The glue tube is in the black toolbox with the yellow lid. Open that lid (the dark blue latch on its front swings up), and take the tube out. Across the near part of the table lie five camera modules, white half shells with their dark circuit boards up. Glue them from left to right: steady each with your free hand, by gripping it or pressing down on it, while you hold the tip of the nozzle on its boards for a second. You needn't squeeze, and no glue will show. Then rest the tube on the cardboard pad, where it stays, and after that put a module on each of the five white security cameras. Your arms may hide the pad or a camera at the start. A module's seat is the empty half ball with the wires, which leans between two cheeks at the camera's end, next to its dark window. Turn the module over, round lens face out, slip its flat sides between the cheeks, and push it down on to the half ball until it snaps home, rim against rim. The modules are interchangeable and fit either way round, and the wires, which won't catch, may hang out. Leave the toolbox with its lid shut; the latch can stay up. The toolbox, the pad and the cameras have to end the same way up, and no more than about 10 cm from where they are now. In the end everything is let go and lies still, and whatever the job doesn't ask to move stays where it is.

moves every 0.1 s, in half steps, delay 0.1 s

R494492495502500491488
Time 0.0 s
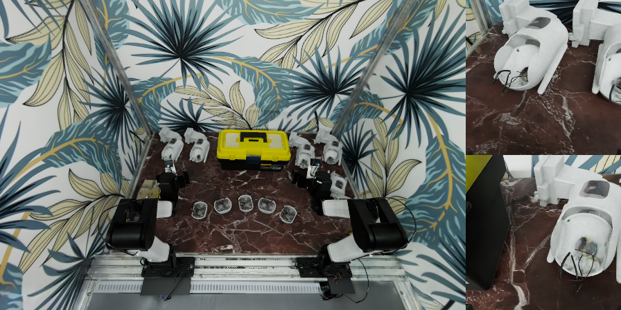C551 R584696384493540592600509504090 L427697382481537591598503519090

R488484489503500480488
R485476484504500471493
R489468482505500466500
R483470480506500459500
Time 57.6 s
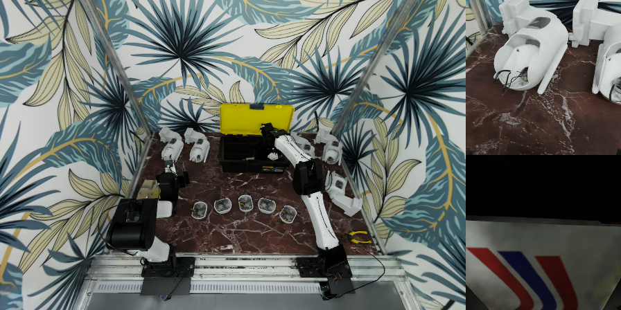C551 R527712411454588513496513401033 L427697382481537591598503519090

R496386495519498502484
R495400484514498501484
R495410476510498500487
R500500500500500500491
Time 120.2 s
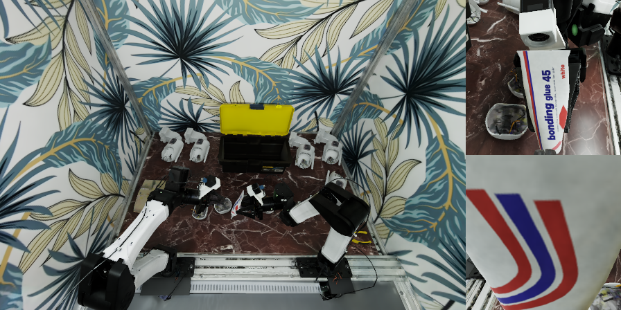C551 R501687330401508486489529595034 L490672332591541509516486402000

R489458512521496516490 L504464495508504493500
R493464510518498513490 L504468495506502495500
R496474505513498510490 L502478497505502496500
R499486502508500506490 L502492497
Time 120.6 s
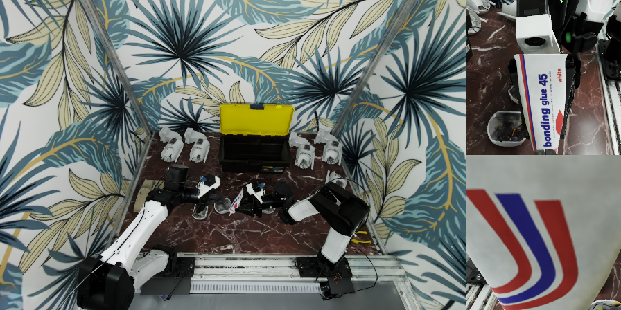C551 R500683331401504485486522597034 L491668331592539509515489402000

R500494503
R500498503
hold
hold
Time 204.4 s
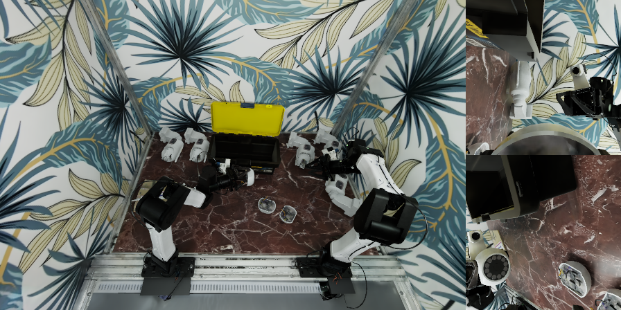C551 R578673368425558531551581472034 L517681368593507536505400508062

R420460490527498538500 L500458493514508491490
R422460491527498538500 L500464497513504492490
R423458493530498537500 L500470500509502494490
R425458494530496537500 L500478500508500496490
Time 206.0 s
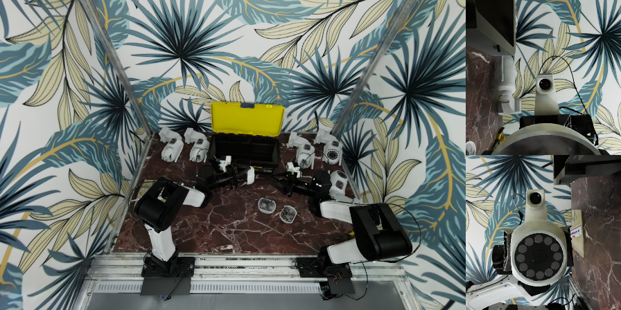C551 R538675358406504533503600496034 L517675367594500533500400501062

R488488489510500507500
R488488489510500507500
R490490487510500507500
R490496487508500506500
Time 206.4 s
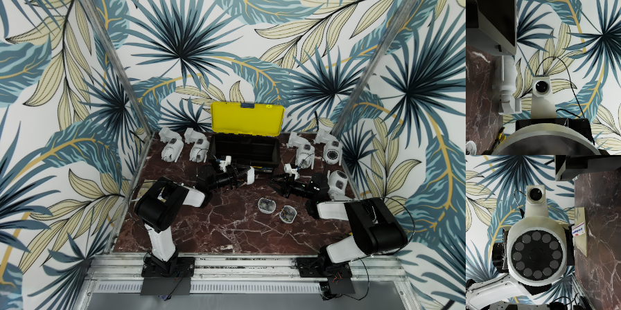C551 R535676357405502532500600496034 L517675367594500533500400501062

R494492488506502505500
R498486493509502504500
R500484493509502504500
R500484493509502504500
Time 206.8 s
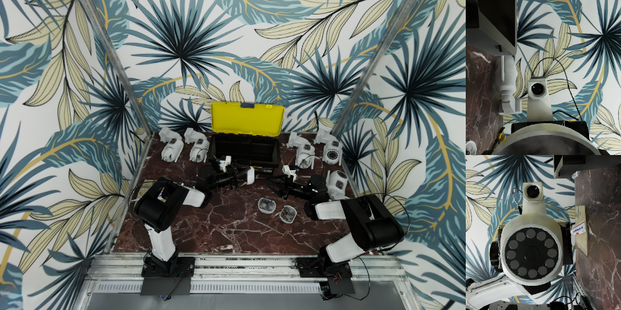C551 R534677356405501532499600495034 L517675367594500533500400501062

R500486493508502503500
R500488493508502503500
R502490494506500502500
R501490496
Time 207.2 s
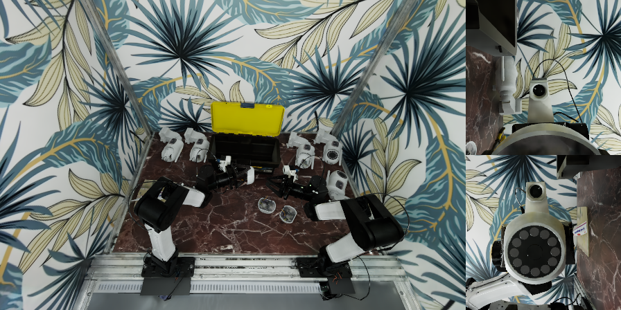C551 R534677356406500533498600497034 L517675367594500533500400501062

R501490498
R500494497
R500496497
hold
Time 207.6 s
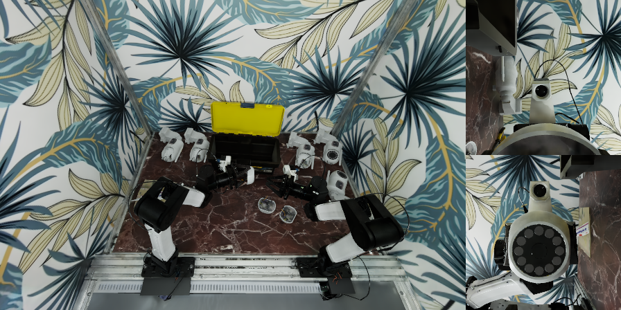C551 R534676356406499533498600499034 L517675367594500533500400501062

hold
hold
hold
hold
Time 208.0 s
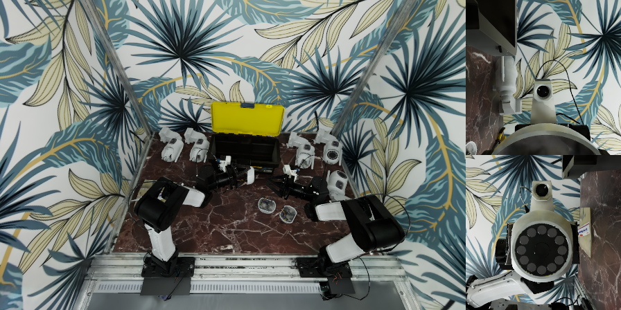C551 R534676355406498533498600499034 L517675367594500533500400501062

hold
R483500510500502500540
R466500519500506500540
R451500526500506500528
R451498536500508500507
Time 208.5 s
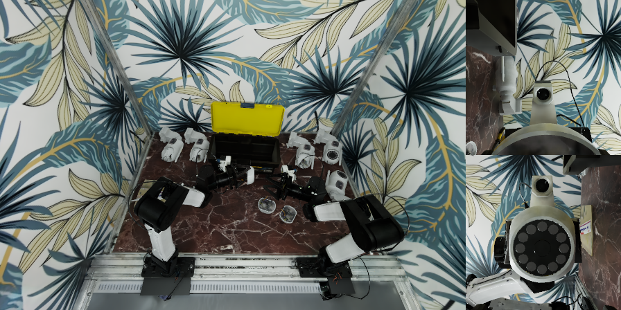C551 R531675355405498532498600499074 L517675367594500533500400501062

R468500536500508500500
R475502534498508499500
R477506530498508499500
R473506530498506499500
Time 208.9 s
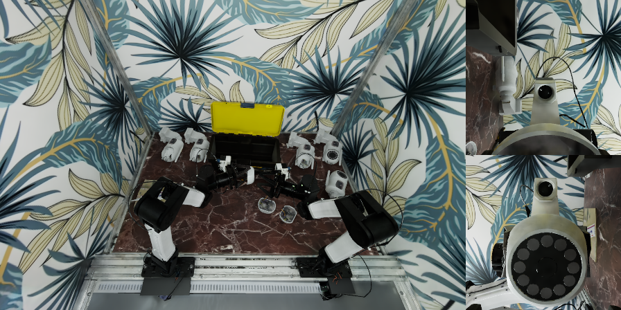C551 R525675357406497533497600500079 L517675367594500533500400501062

R479506524
R482506524
R484504521
R482506521500502497500
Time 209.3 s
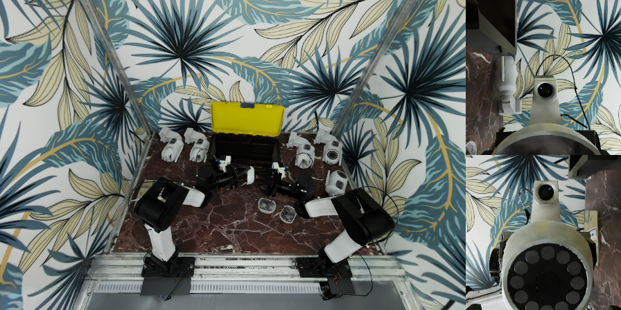C551 R522675358406497533497600500079 L517675367594500533500400501062

R480506520
R479506522
R484508518
R490508517
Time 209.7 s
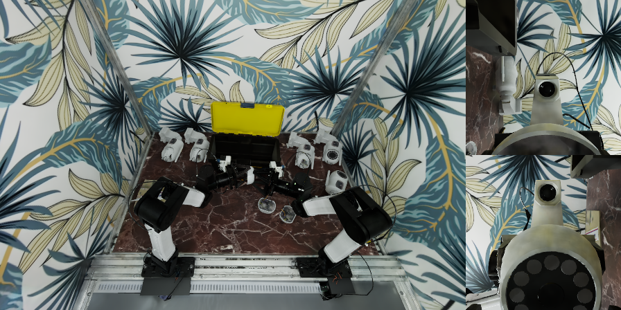C551 R519674359406497533497600500079 L517675367594500533500400501062

R495510516
R495508516
R495508516
R495508516
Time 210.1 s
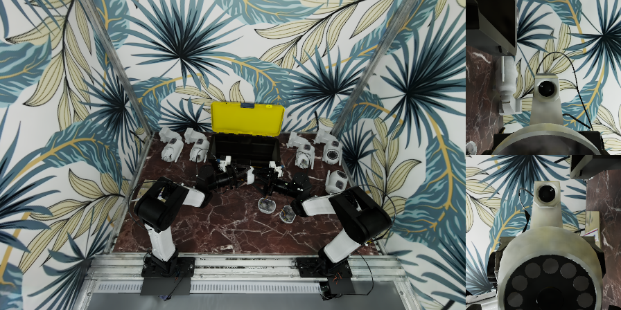C551 R518674359406497533497600500079 L517675367594500533500400501062

R496506512
R498504506
hold
hold
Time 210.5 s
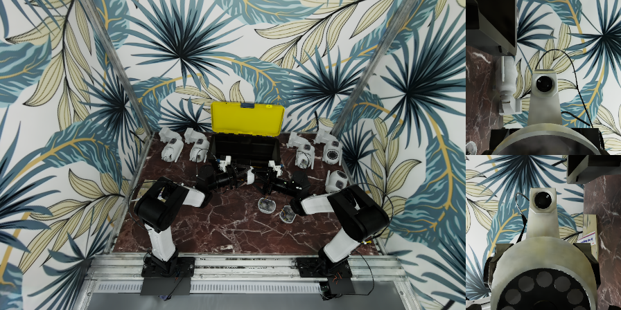C551 R518675361406498534498600500079 L517675367594500533500400501062

R500500500500498500471
R500500500500498500471
R500500500500498500484
R501500498500498500489
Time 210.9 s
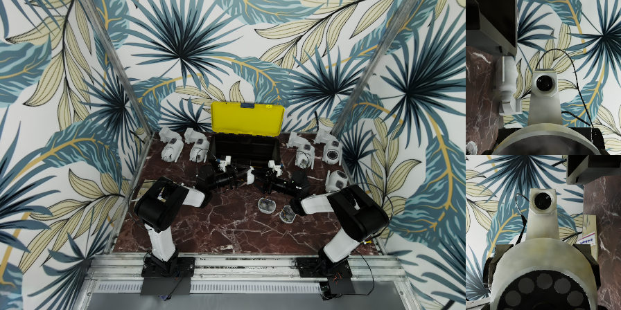C551 R518675361406498534498600500062 L517675367594500533500400501062

R501500498500498500489
R501500498500500500489
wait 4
L501500498498500499519
L501500498498500499519
L501500498498500499514
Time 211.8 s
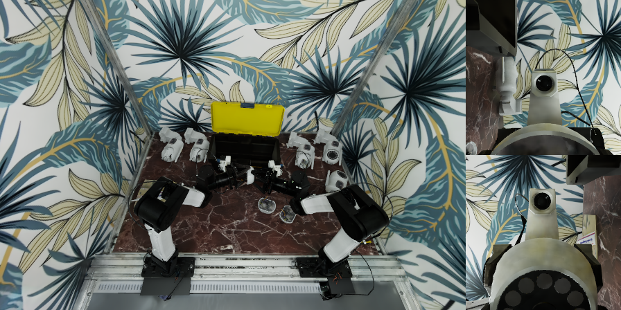C551 R518675361406499534499600499062 L517675367594500533500400501073

hold
hold
hold
R498496496502496501490 L501502498499502502500
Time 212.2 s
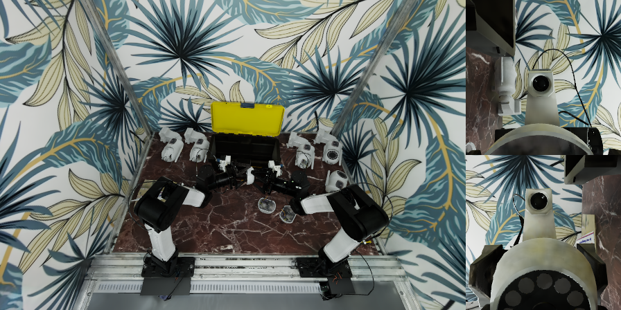C551 R518676361406499534499600499062 L517675367594500533499400501079

R499496492503494502490 L502500494500504500500
R524494491503500500490 L481492486503504500500
R550492493504508498490 L460482477506504499500
R570490493507520490490 L442484467506504499500
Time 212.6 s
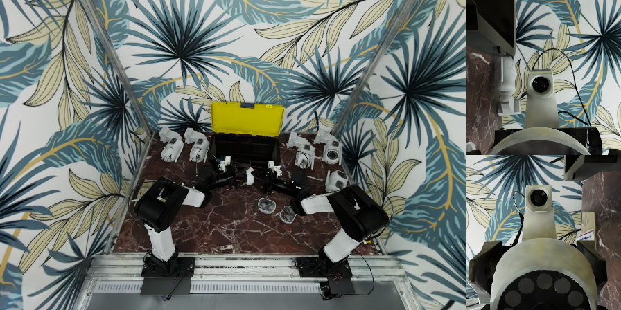C551 R519676361406500534499600499062 L516675367594500533500400502079

R574484495512528484490 L435480464507504498500
R568490496512534477490 L441484459506506499500
R568510503507538470490 L444492455504508501500
R570528510501542466490 L445494454503510500500
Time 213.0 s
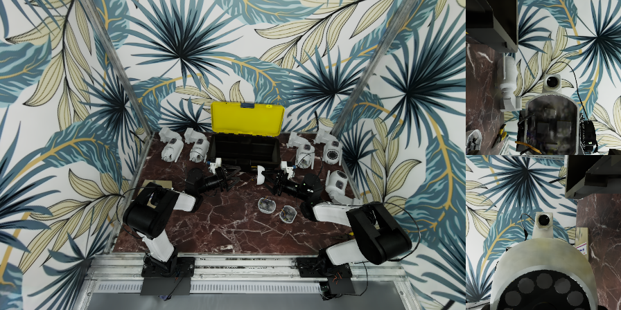C551 R530672359411502545505600506062 L506674363594500535499400501079

R571536515498542463490 L445496454504510501500
R571538518497542460490 L442500457502508501500
R573540519497542458490 L443500460502504501500
R571542518495540456490 L463502470500506500500
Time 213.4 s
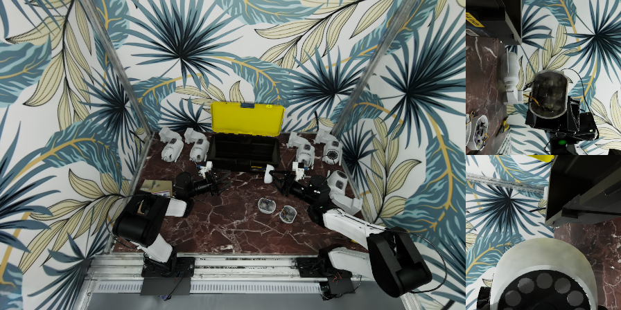C551 R539673360422513561522597507062 L496674358594500535500400501079

R573538519496538455490 L484508478499506502500
R572532524498536453490 L499506484499508502500
R571520528499536454490 L502506487499506502500
R566514529500532453490 L501506488
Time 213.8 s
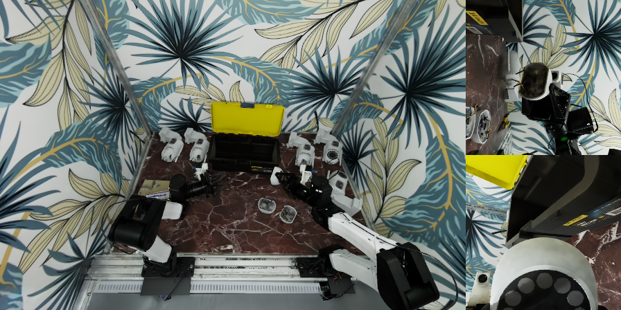C551 R549679362438530573543590500062 L492675357594500535499400501079

R564514528500530453490 L500506490
R566512529500528450490 L500506490
R566508532500528450490 L500506490
R565508533498526449490 L500506490
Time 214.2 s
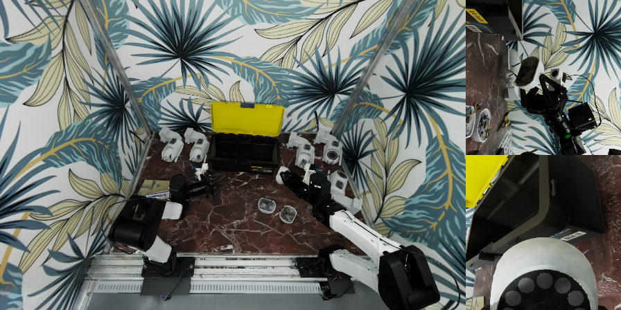C551 R557683366456542579562578492062 L492675356594500534500400501079

R563510532498526449490 L499504494
R562512531496524449490
R562512531496522449490
R561508535494520448490
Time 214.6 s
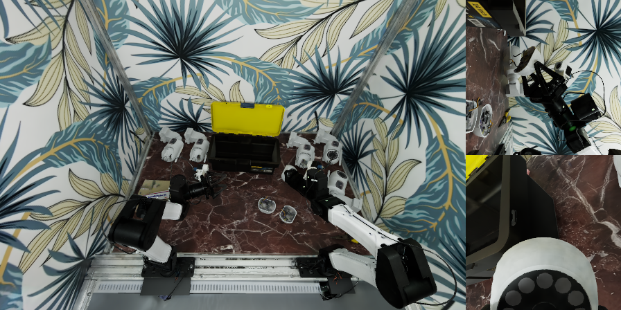C551 R565686370476553582578561484062 L492676355594501533500400503079

R559506534494520448490
R556508535494518448490
R556510535491518448490
R558512536491518448490
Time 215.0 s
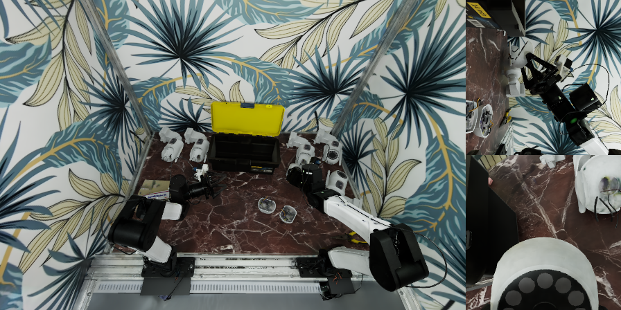C551 R572690375496560580589539475062 L492675355594501533500400502079

R558510536489516447490
R545502526493514462490
R542500524494512465490
R540498523494512468490
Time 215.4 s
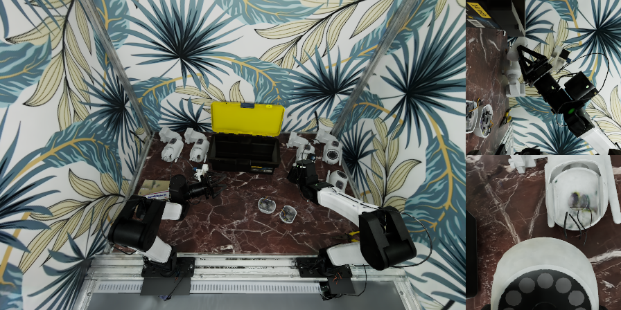C551 R578694379512564576594517470062 L492675355594501533500400502079

R539500524494512468490
R533498520496512475490
R530496517497510480490
R525494516498510483490
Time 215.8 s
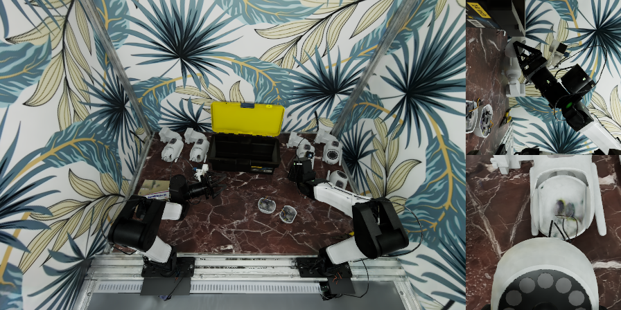C551 R581696382522565573595504468062 L492675355594501533500400502079

R524496518498510483490
R524498518498510483490
R524500515496510485490
R522500517496510485490
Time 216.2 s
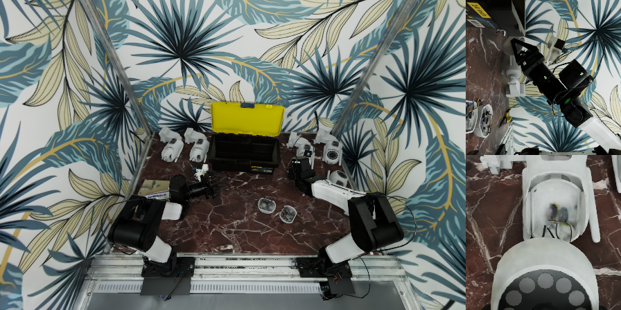C551 R582697384527565571594497467062 L492675355594501533500400502079

R520494513498510489490
R518492509500508493490
R518490503502508494490
R515490504501508496490
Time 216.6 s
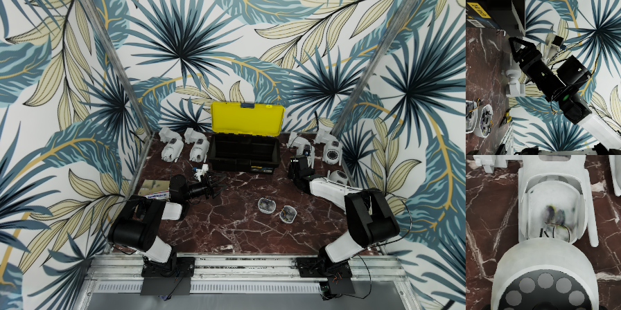C551 R583698386530565570594493466062 L492675355594501533500400502079

R513490502501508496490
R513490502502508497490
R510492503502506497490
R509496502
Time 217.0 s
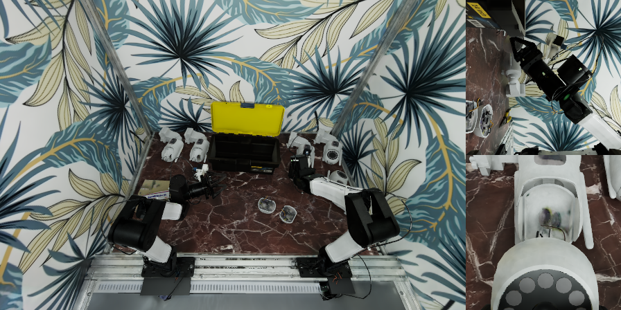C551 R584697386532564570593491465062 L492675355594501533500400502079

R504496501
hold
hold
hold
